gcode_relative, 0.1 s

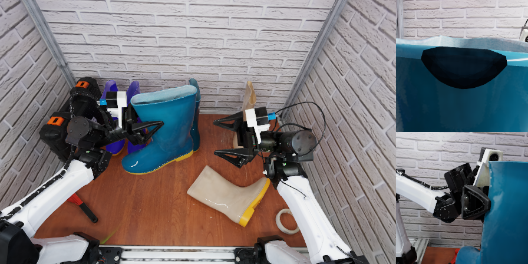R 212 -111 459, 1 99 10, 100 -1 8, 90. L 284 58 458, 22 -93 30, -97 -22 5, 64. Camera -111 -42 868, 64 -3 -77, 0 -100 4

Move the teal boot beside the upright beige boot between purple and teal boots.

T1 G91 G1 X3.4 Y-1.2 Z-9.2 A-0.3 B-1.5 C-0.8 S89.9
T2 G91 G1 X13.3 Y1.3 Z-6.6 A0.4 B-0.1 C2.8 S23.5
